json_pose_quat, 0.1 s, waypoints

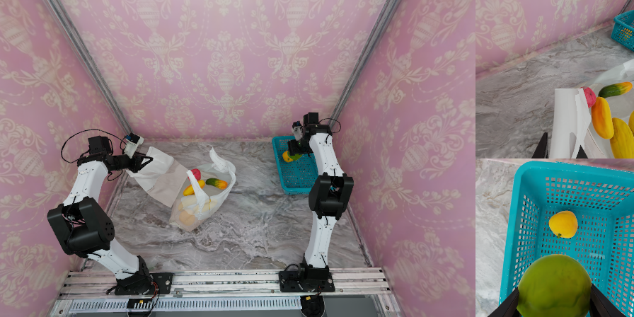R 512 -331 173, 43 6 -90, 16 -99 1, 62. L 435 335 220, 62 -56 -55, -61 -78 12, 18. Camera -110 -45 880, 63 -1 -77, -1 -100 0
{"right": {"position": [0.512, -0.331, 0.173], "rotation": [0.011, -0.972, -0.078, -0.221], "gripper": 0.062}, "left": {"position": [0.435, 0.335, 0.220], "rotation": [0.203, 0.842, -0.259, 0.428], "gripper": 0.018}}

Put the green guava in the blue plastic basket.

{"right": {"position": [0.541, -0.374, 0.155], "rotation": [0.007, -0.975, -0.027, -0.222], "gripper": 0.056}, "left": {"position": [0.434, 0.335, 0.219], "rotation": [0.203, 0.844, -0.256, 0.426], "gripper": 0.014}}
